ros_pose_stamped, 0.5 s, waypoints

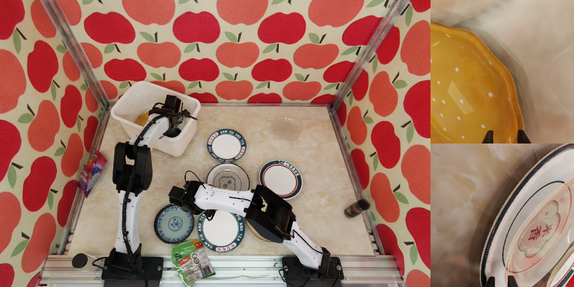R 244 15 35, 44 -39 -81, 68 -44 58, 13. L 535 238 56, 36 19 -91, -60 -70 -39, 22. Camera -86 37 946, 54 -1 -84, 0 -100 1
right_pose: {position: {x: 0.2441, y: 0.0151, z: 0.0353}, orientation: {x: 0.842, y: 0.442, z: 0.107, w: 0.290}}
right_gripper: {position: 0.0126}
left_pose: {position: {x: 0.5354, y: 0.2382, z: 0.0558}, orientation: {x: -0.911, y: 0.354, z: -0.136, w: 0.158}}
left_gripper: {position: 0.0222}

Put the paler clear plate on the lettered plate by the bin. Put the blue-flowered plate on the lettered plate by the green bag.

right_pose: {position: {x: 0.2790, y: -0.0235, z: 0.0939}, orientation: {x: 0.912, y: 0.318, z: 0.160, w: 0.202}}
right_gripper: {position: 0.0202}
left_pose: {position: {x: 0.5250, y: 0.2337, z: 0.0914}, orientation: {x: -0.914, y: 0.357, z: -0.130, w: 0.141}}
left_gripper: {position: 0.0221}
